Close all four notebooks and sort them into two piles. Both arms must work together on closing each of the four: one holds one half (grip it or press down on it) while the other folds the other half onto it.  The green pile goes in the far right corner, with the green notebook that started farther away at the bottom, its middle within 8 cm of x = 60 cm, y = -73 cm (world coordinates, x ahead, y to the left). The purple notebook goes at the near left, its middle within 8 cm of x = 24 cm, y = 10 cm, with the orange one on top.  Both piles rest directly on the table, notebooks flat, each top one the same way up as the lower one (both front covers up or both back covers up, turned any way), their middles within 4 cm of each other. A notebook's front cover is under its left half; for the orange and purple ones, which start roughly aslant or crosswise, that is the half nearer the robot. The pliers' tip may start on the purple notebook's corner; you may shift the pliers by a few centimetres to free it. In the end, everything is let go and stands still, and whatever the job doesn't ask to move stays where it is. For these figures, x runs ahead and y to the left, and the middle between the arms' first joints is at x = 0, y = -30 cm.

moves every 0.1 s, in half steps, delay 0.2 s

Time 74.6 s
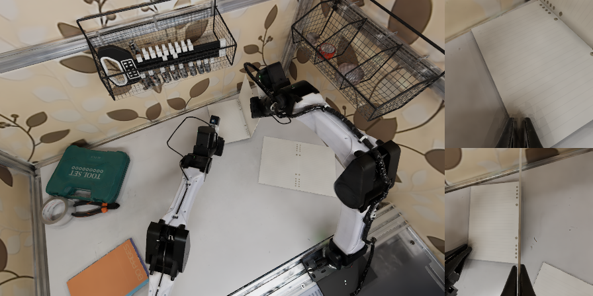C564 R533654364480586547597510524002 L496686356523563574596498472012

R480504435497456501499 L455390492517498497500
R479510437497452501499 L454406485514498498500
R477512438497452501499 L455414483514500498500
R476512439497456501499 L460430483514500498500
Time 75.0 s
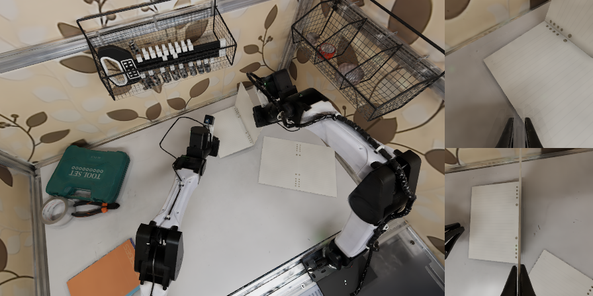C564 R533653356474586544592509537002 L491682353522562575596498473012

R475512441496460503499 L461438484514500498500
R476512448496466503499 L468446489516500499500
R475514455496472503499 L470450492516500499500
R478516463496478503499 L478448500517500497500
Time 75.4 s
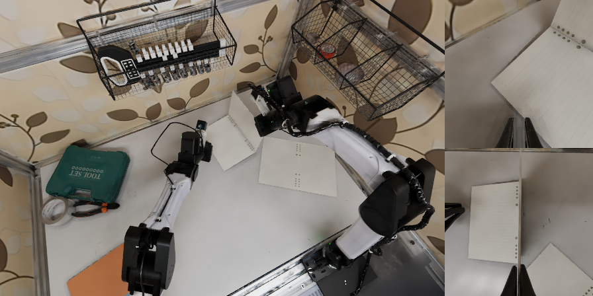C564 R532653347466586538583509554002 L484685347521564574597498474012

R480520468496482503499 L482446505519500498500
R483518476496488503499 L488432512519500498500
R484514477494488504499 L490434511516500499500
R484512479494488504499 L492434512512500499500
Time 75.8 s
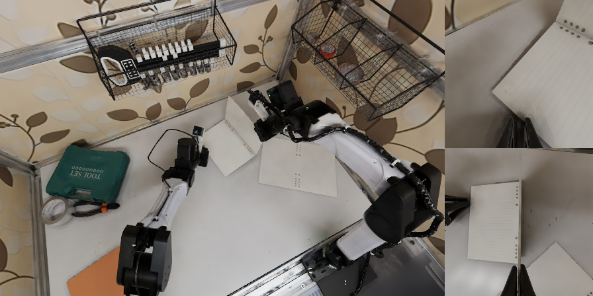C564 R531654344464586537581508559002 L482688345522563574596498474012

R485512481492490503499 L493436510512500499500
R485512481492492503499 L491436509512500499500
R486512482492492503499 L491436509510500498500
R488512483493492501499 L494440508510500498500
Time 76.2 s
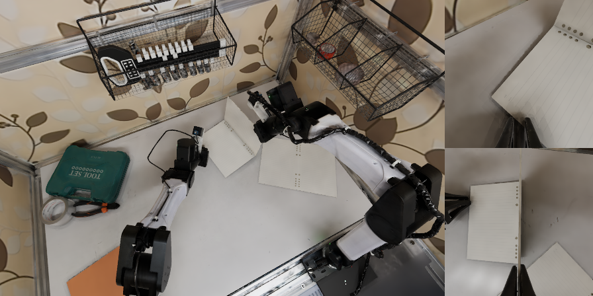C564 R530654344464586537580508560002 L481687345522562575596499473012

R494512488494496499499 L497452507508500497500
R500512491 L500474504
R503512495 L502496501
R504512495 L501510498
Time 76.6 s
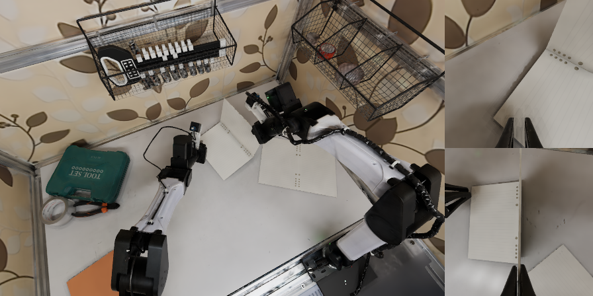C564 R528654342461585534577510563002 L480679347522558578596499474012

R504510497 L501510498
R503510499 L500510500
R502506501 L500510500
R501506503 L500510500
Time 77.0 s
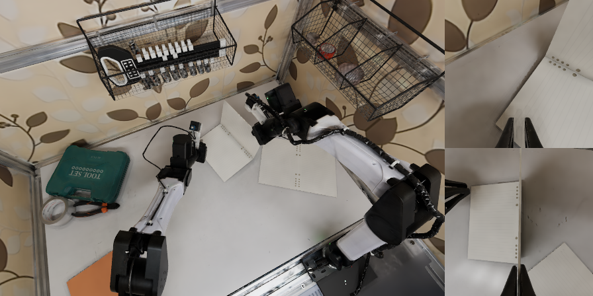C564 R529654341461586533577511563002 L480679347523558578596499473012

R501506503 L500510500
R501506503 L500510500
R501504503 L500508500
R501504503 L500508500
R501504503 L500508500
R501504503 L500508500
L500508500
L500508500
